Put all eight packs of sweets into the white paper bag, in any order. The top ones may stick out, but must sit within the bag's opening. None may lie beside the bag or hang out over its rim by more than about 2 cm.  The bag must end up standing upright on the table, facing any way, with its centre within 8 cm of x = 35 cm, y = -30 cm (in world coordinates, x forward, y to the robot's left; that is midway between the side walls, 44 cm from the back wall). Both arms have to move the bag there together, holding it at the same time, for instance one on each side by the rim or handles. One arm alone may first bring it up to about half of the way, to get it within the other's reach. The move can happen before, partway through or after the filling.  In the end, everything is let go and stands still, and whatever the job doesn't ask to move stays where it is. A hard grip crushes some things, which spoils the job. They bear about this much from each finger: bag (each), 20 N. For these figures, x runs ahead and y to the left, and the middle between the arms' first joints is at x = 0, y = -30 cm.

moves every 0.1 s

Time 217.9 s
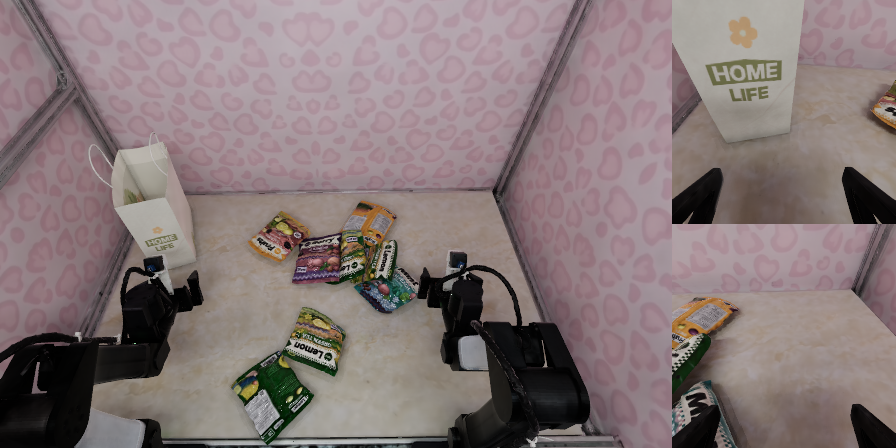C550 R564700375507533594600499494094 L398697372488533594599497513093

L494490506498499500460
L489480513496497499460
L485466518494497499460
L480458519494496499480
L479462512490496498490
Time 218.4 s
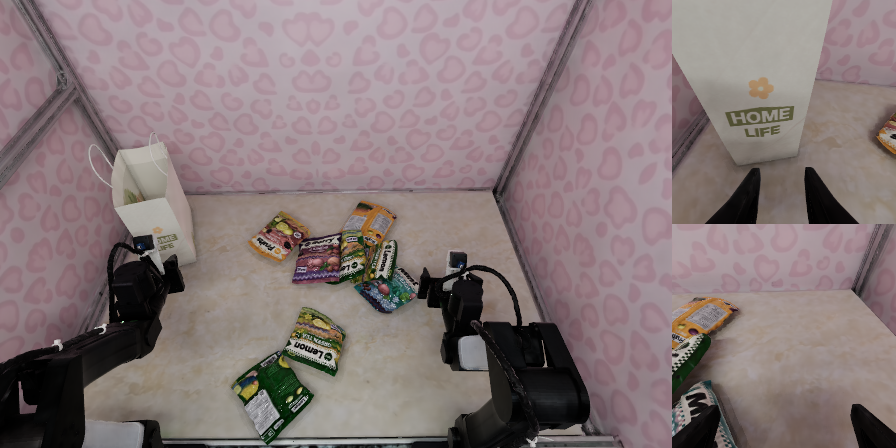C550 R564700375507533594600499494094 L393685379485535592598497517035

L481470507486496497500
L482472503484497497500
L483468501484497497500
L482464498485497496500
L482461495485497496500
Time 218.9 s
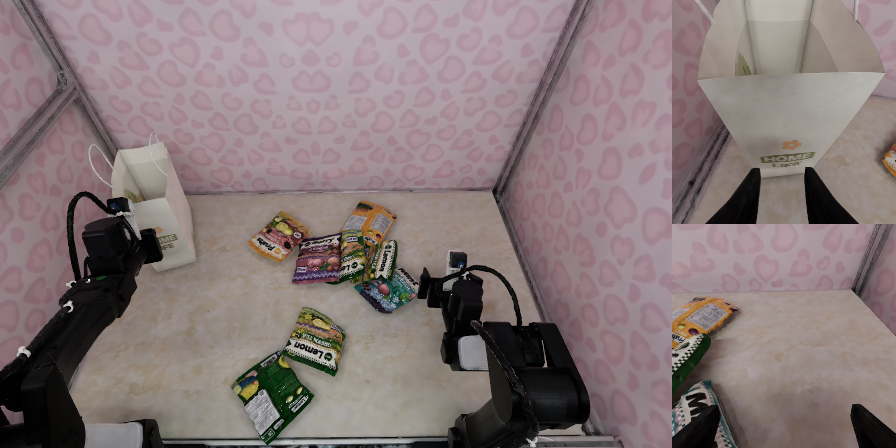C550 R564700375507533594600499494094 L385667383480546587597498523035

L481463493484496496500
L481466493483496496500
L481475496482497496500
L481480498482497495500
L481485503483498495500
